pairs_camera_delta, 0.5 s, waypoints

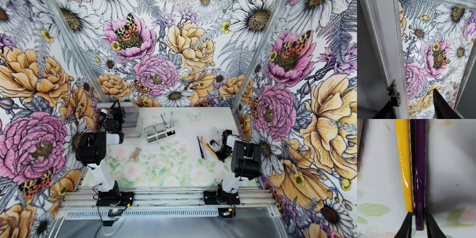R 296 274 935, -1 66 75, 81 -44 40, 23. L -399 -106 892, -8 -95 32, 3 -32 -95, 52. Camera 902, 0 -65 -76

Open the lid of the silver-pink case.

R: grip=+1 | L: position x=+1 y=-1 z=-4 rotation rx=+1.0 ry=+0.1 rz=+0.3 grip=+1
